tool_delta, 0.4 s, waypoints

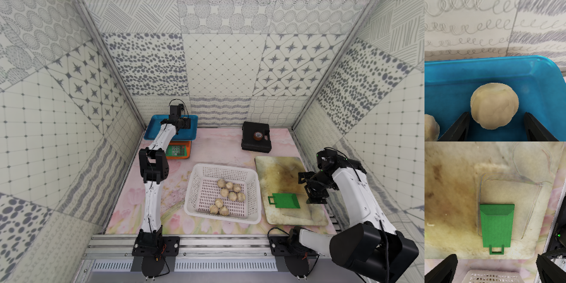R 431 654 236, 0 100 0, -1 0 -100, 89. L -184 663 706, 9 65 75, 99 -2 -10, 64. Camera 799, 0 77 63, 100 0 0

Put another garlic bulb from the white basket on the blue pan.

R500500500499500499501 L507482494506503497501
